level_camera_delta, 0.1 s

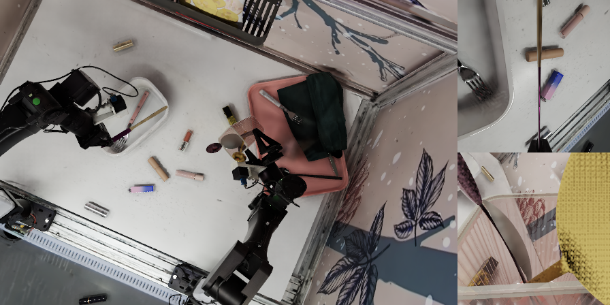R 57 965 122, -50 9 86, 55 -73 41, 67. L -323 934 112, 36 87 -33, 53 -48 -70, 1. Camera 1115, 0 100 9, 100 0 0

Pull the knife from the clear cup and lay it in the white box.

R500500500500500500459 L451530541525520527499
